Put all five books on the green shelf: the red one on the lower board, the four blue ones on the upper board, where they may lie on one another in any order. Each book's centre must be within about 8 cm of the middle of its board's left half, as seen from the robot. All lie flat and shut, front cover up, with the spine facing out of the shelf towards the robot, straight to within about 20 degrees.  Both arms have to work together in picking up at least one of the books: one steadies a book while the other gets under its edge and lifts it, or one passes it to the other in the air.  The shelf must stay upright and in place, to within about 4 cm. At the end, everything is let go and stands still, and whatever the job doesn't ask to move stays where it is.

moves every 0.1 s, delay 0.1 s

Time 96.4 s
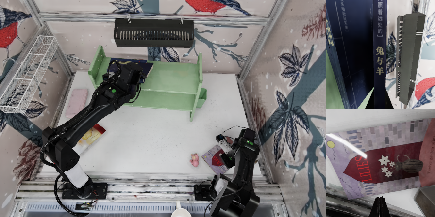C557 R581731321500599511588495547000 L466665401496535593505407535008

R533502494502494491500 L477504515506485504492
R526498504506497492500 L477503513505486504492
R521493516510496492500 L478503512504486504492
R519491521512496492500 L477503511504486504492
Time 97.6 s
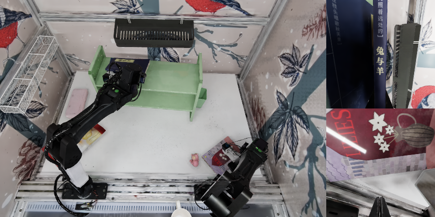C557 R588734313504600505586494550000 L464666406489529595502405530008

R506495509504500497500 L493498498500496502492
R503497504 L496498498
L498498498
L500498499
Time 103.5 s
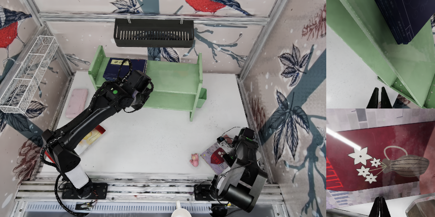C557 R587740325508600503585492552000 L482678375527573563559436549003

R498475502502503500500 L583534460505554508500
R495484500502510502500 L586539467510553509500
R494490500501516505500 L589547472513552510500
R492492501502527508500 L590554476517550509500
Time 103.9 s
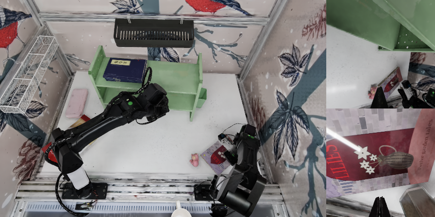C557 R587734326508600504586491550000 L506685361551574545579440509000

R491493501502535511500 L589555480520549508500
R490493501502544514500 L581552487521544504500
R490493501502550516500 L574548492520540502500
R491493501501552516500 L568541499520536498500
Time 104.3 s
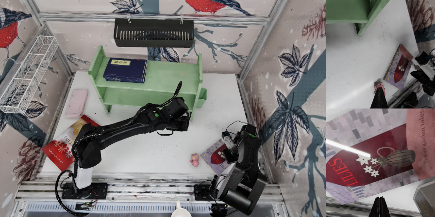C557 R584734326499600504598500521000 L530705354561575528579449464000

R491493502501552516500 L566536502519534494500
R493493502501547514500 L560535504517532492500
R494493502501542513500 L554537506515530492500
R497493501501530509500 L546536509513526490500
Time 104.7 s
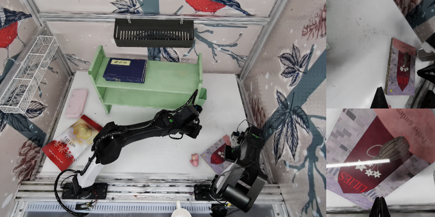C557 R583734327488599508596514475000 L547718355569570518562455436000

R499494501501521506500 L540533512511524489500
R500495500500512504500 L531531517509520488500
R500495500500508502500 L525529523507517488500
R500495500500505501500 L516524521505511490500
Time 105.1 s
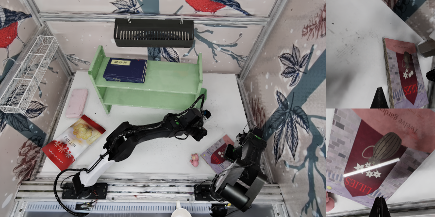C557 R583733327484598511589519458000 L558730358577564507544456421000

R501495500500504501500 L511520516504507493500
R501495500500503501500 L508512507503505495500
R501495501 L508506503502505496500
R502496502 L508505502502504497500
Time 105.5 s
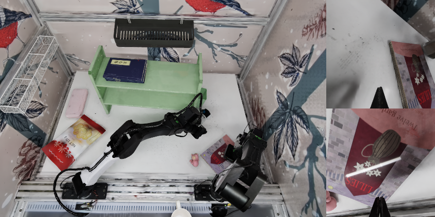C557 R583733326483598510587520455000 L559735363580560505538456419000

R502497502 L506507502502503498500
R501498501 L504511501501503499500
L503514501
L503512501
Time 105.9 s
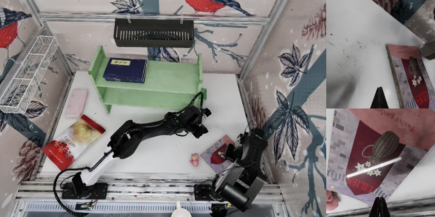C557 R583732327483598511587520454000 L561734363581559504536456418000

L502506502
L501499502
L501494503
L501494502
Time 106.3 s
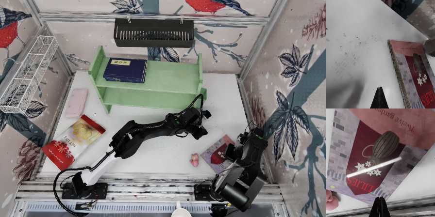C557 R583732327483598511587520454000 L561737363581559502535456417000

L500496501
L500497500
L500498499
L500498499
L500498499
hold
L500498499
R501501501501501499540 L500499500
R502502502501501499540 L500499501
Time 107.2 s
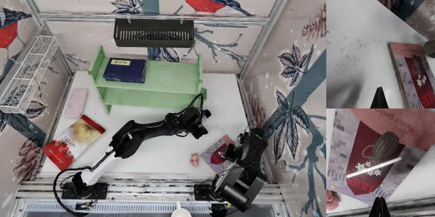C557 R584732327483598511587520454007 L561737363581558503534456417000

R502504502501501499540 L501500501
R502506502500501500540 L502502502
R502508502500501500536 L502504502500499499500
R502511502500501500517 L502508502
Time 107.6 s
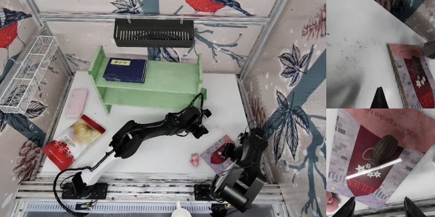C557 R584732328484598513587520455072 L562736363582558503534456417000

R501516501 L502518500
R500521499 L503526499
R498524497 L503533497
R498524497 L502538494
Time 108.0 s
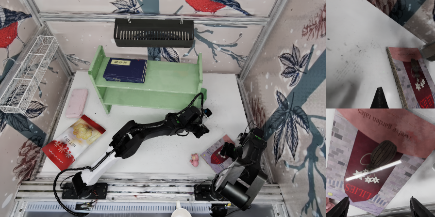C557 R585735328485598514587520455081 L563736364583556504533457416000

R497521498 L501535493498499503500
R496519499 L500532493498499503500
R496515498498501501500 L500529493498499503500
R496513497498501502500 L499528492498499504500
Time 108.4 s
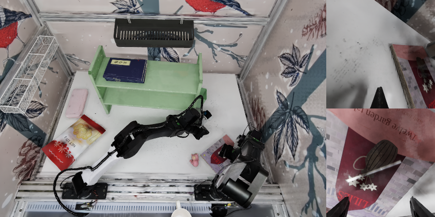C557 R585739328485598514586520454081 L564740364583555504532457416000

R496510496 L497527493498499504500
R495509495 L497526494498499504500
R495508495 L496525495498498504500
R495508495497500502500 L497525495497498504500
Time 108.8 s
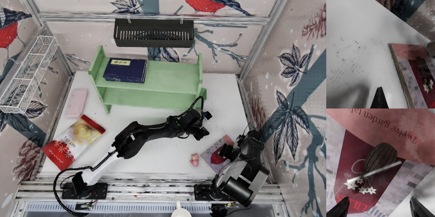C557 R585740329485598514586520453081 L564741363583555504532457416000

R495508494497500502500 L496525495497498504500
R495508495 L497522495497499504500
R495507495 L497515496498499503500
R497504497 L499505498
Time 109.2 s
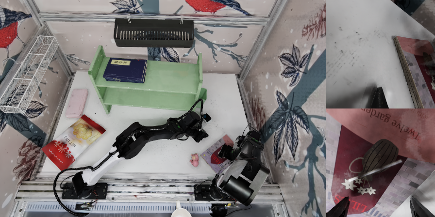C557 R584741328484598512586520453081 L563745362582557504534456417000

R498503498 L498505498
R498503498 L498505498
R498503498 L498505499
R498503498 L498505499
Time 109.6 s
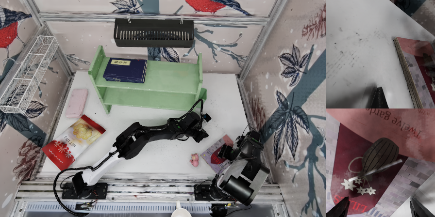C557 R584741328484598512586520453081 L564745362582557504534456417000

R498503498 L498505498
R498503498 L498505498
R498503498 L498505499
R498503498 L498505498
R498503498 L498505498
R498503498 L498504498
R496501500499500500500 L497507499
R494500503499501500500 L496510499499500503500
R493500505 L495510499499500503500
R493499506 L495511499499500503500
R494499506498501502500 L495511499499500503500
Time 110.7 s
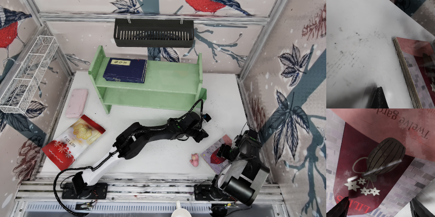C557 R583741329484598511586519453081 L564745362582557504534456417000

R494499507497501503500 L495511499499500503500
R493498508495500504500 L495511498499500503500
R491498509494499506500 L495511498498500503500
R490497510492498507500 L495511498498500503500
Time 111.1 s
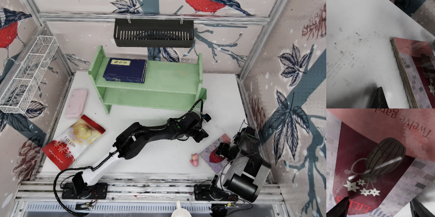C557 R581741331483598507586518452081 L564745362582556504534456417000

R489497510491498508500 L495511498498500503500
R487497511490498509500 L495510498498500503500
R486496511490498510500 L495510498498500503500
R488497514490498510500 L495510498498500503500
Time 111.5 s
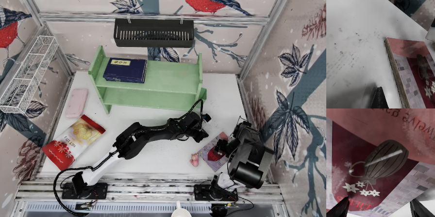C557 R579741334477597495586518452081 L564745362583556504534456417000

R489498516490497510500 L495510498498500504500
R492498513494498507500 L495510498498500504500
R494498509498498505500 L496509499498500503500
R495498506501499503500 L496509498498500503500
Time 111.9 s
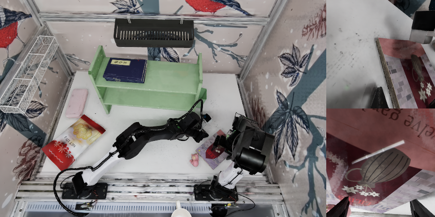C557 R578742337470594484585518451081 L564745362583556504534456417000

R496498506502499503500 L496509499498500503500
R496498506502499503500 L496509499499500503500
R497499506502499503500 L496509499499500503500
R498499505 L496509499499500503500
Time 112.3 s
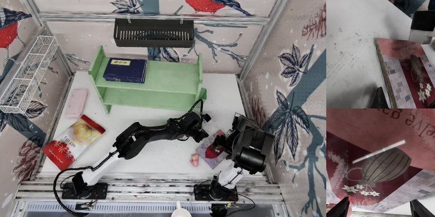C557 R577742338469594484585520451081 L564745362583556504534456417000

R499499504 L496509498499500503500
R499499503 L496508499499500503500
L496508499499500503500
L496508499499500503500
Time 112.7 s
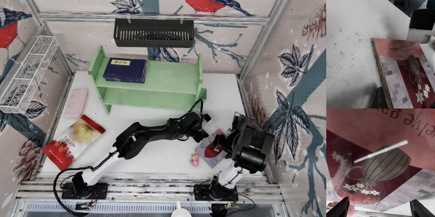C557 R576741339467593485585522452081 L564745362583556504534456417000

L496508499499500503500
L496508499499500503500
L496508499499500503500
L496508499499500503500
L496508499499500503500
L496508499499500503500
L496508499499500503500
L496508499499500503500
R501501500 L496509497499500503500
R500502501 L497510496499501503500
R499502504501501499500 L497510496499501503500
R498502507502501500500 L496510496498501503500
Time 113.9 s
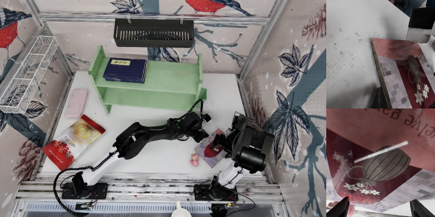C557 R576741339467593485585523453081 L564745362583556504534456417000

R497503510503501500500 L496510496498501503500
R496503513504501501500 L496510496498501503500
R496503513504501501500 L496511497499500503500
R496502513504501502500 L496511496499500503500
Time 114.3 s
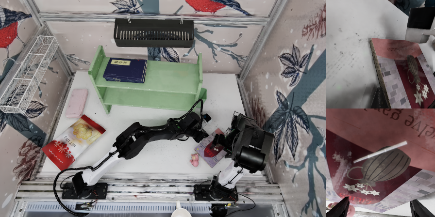C557 R576741339468594485586521453081 L564745362583556504534456417000

R496502512505501502500 L496510496499500503500
R496502512505501502500 L496510496498501503500
R496502512505501502500 L496510496498501503500
R496502512505501502500 L496510496498501503500
R496502512505501502500 L496511496499500503500
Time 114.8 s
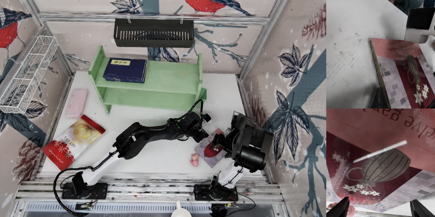C557 R576741340468594484585521452081 L564745362583556504534456417000

R496502511505501502500 L496510496499500503500
R496502511505500502500 L496510496499500503500
R496502511505500502500 L496510496498501503500
R496502511505500502500 L496510496498501503500
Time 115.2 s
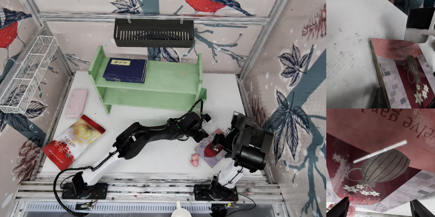C557 R576741340468594484585521452081 L564745362583556504534456417000

R496502511505500502500 L496510496498501503500
R496502511505500502500 L496511496499500503500
R495499508504500503500 L496510496499501503500
R495496506504500504500 L496511496498501503500
R495494506504500504500 L496511495498501503500
R495493507504500504500 L496511496498501503500
R495491508504500504500 L496511496498501503500
R495490508505500503500 L496511496498501503500
R495488506504500503500 L497511495499501503500
R494486504503500504500 L497510495499501503500
R494483504503500503500 L497511495499501503500
R494480505503500503500 L497510495499501503500
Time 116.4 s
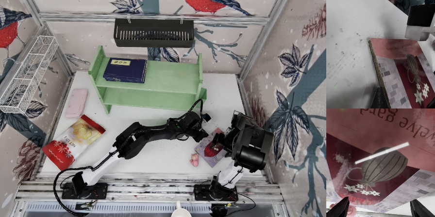C557 R576741340469594484585520452081 L564745363583556504534457417000

R494482504503500503500 L497511495498501503500
R494485504504500503500 L497511495498501503500
R494488504504500503500 L497511494498501503500
R494489504504500503500 L497511494498501503500
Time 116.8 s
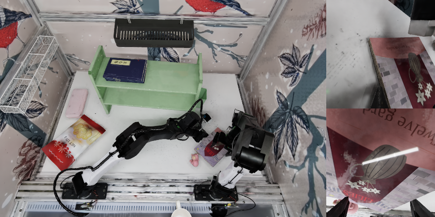C557 R576739341469594484585520452081 L564745363583556504534457416000

R494490503504500503500 L497511494498501503500
R494490503504500503500 L497510495498501503500
R494491503503500503500 L497511494498501503500
R495494504502500503500 L497511495498501503500
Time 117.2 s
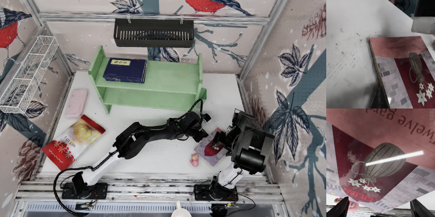C557 R576737341469594485585521452081 L564745363583556504534457416000

R496497504502500503500 L497511495498501503500
R497500503 L497511494498501503500
R498501503 L498511493498501503500
R499501502 L498511492498501503500
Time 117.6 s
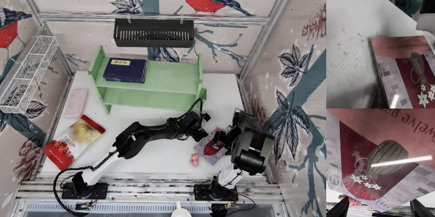C557 R575736341467593486585523452081 L563745363583556505534457417000

R499501502 L499510492498501503500
R499501502 L499511492498501503500
L499511492498501503500
L499510491498501502500
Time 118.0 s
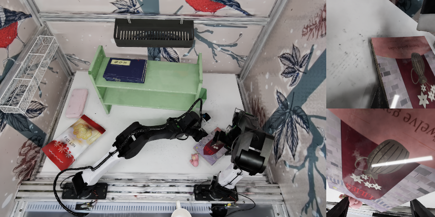C557 R575736341466593486585524452082 L563745364583556505534457417000

L499510491498501502500
L499511491498501503500
R503505511506501496500 L495521487496502506500
R505508521513502492500 L491530483494503509500
R505507520517503489500 L489534481493503510500
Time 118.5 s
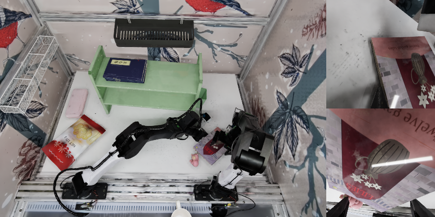C557 R575736342466593488585524452082 L563745364582556505535457417000

R506504518519505488500 L489538477493504510500
R508500516522507486500 L491538475493504510500
R510498517525508485500 L492537475493504510500
R510496517527509483500 L492537475493504510500
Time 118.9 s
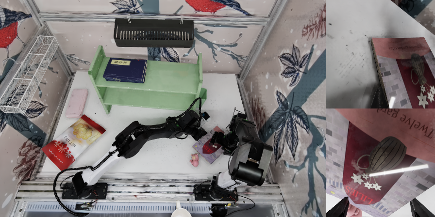C557 R574736342475597504585525454082 L562745366582557506536457417000

R512494518529510483500 L492537475492504510500
R512493517529511483500 L492537474493504510500
R513492517529511483500 L492537475493504510500
R514492516527512483500 L492537475493504510500
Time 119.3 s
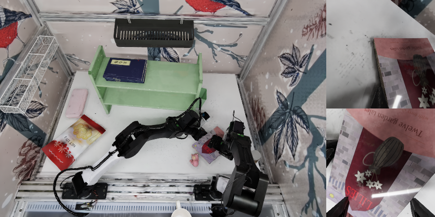C557 R572735340486595527586525456082 L562745366582557506536457417000

R515491515525512484500 L492537475492504510500
R515491514521513486500 L492537474492504510500
R516490513518513487500 L492537474492504510500
R518489510512517490500 L492537474492504510500
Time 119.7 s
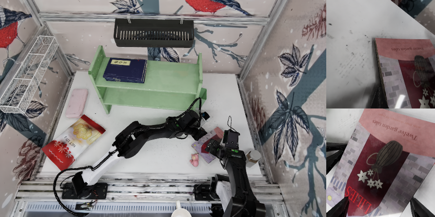C557 R570734338498588548587524458082 L562745366582557506536457417000

R520488508507522491500 L492537475492504510500
R524485511505537494500 L492537475492504510500
R528483513505551496500 L492537475492504510500
R531479518505561498500 L492537474492504510500
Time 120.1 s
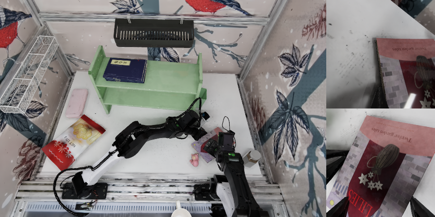C557 R570733339507586551582524448082 L562745366582557506536457417000

R533477520507566499500 L492537475492504510500
R527479519506555500500 L492537475492504510500
R519481517505543502500 L492537475492504510500
R512479515505524505500 L492537475492504510500
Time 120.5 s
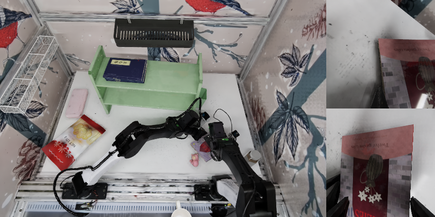C557 R572731343523590537550521416082 L562745366582557506536457417000

R507478516505510506500 L492537474492504510500
R504478517505502511500 L492537475492504510500
R502477518504499515500 L492537475492504510500
R503476519504498517500 L492537474492504510500
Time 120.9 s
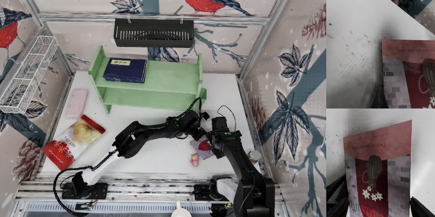C557 R571728344513594532540525412082 L562745366582557506536457417000

R504477519504497517500 L492537474492504510500
R509484514501498513500 L492537474492504510500
R512492506497500509500 L492537474492504510500
R513498500495499504500 L492537474492504510500
